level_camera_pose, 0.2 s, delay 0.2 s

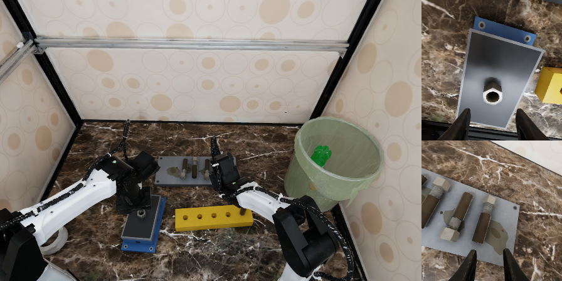R 69 784 514, -2 66 75, 93 -26 26, 33. L -214 758 347, -1 100 8, 98 0 18, 52. Camera 881, 2 76 65, 100 -3 0
R517696379498566575593474526033 L446689337499600508598500518052

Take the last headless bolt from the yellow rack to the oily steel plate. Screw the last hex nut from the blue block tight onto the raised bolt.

R517687375495572569574456552033 L446689337499600507598500518052
